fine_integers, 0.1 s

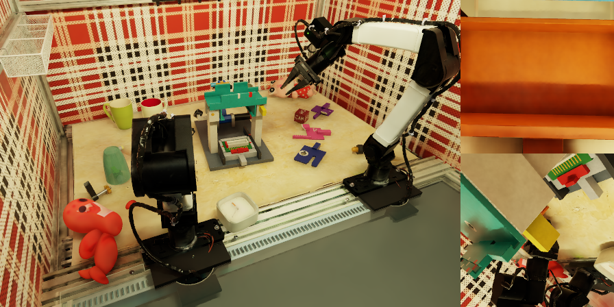R 250 -115 246, 16 74 -65, -70 -38 -60, 17. L 205 274 24, 49 3 -87, 5 -100 0, 48. Camera -517 394 640, 75 -32 -58, -39 -92 0
24979,-11503,24560,-20821,9604,2337,1664,20488,27444,2352,-30242,-676,-7892,4772

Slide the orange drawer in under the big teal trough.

24974,-11493,24584,-20819,9589,2327,1588,21142,27278,1722,-30229,-632,-8131,4868
